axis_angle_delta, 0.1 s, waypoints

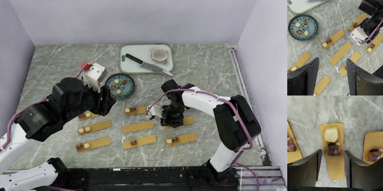R 243 -160 24, -5 23 -97, 99 13 -2, 40. L 208 102 310, 70 -56 -43, -57 -81 12, 49. Camera -179 6 955, 52 -3 -85, -2 -100 3

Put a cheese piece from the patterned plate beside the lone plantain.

right position: 0.0 0.0 1.0; rotation: -0.28 -0.28 0.92 0.8; gripper: 4.0
left position: 4.4 -0.5 -4.6; rotation: 0.09 0.77 0.64 3.6; gripper: 3.5
